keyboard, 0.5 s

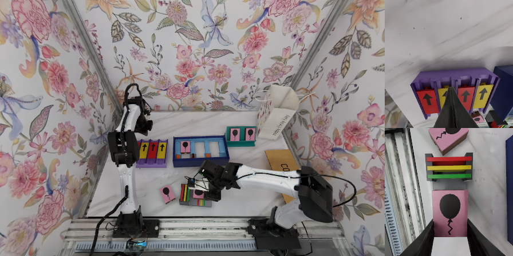R 64 798 270, -32 95 3, 9 0 100, 53. L -272 783 606, 3 100 5, 100 -3 -3, 0. Camera 881, 0 77 64, 100 0 0

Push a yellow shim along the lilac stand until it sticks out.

R> x14
